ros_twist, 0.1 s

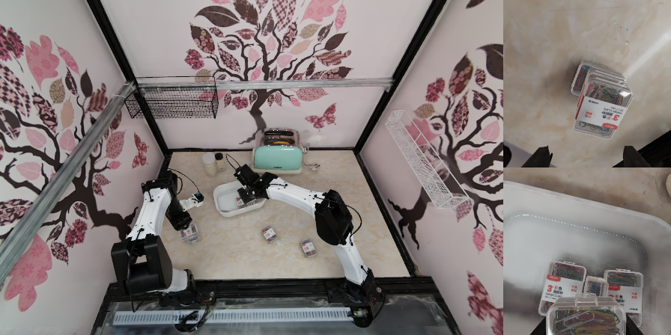R 380 84 104, 46 22 -86, 52 -86 5, 49. L 233 347 131, 1 1 -100, -75 -66 -1, 55. Camera -128 62 886, 65 0 -76, -2 -100 -1

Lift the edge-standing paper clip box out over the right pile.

right_twist: {linear: {x: -0.150, y: -0.126, z: 0.006}, angular: {x: -0.03, y: 0.09, z: -0.16}}
right_gripper: {position: 0.037}
left_twist: {linear: {x: 0.129, y: -0.225, z: -0.008}, angular: {x: 0.02, y: -0.05, z: 0.83}}
left_gripper: {position: 0.047}
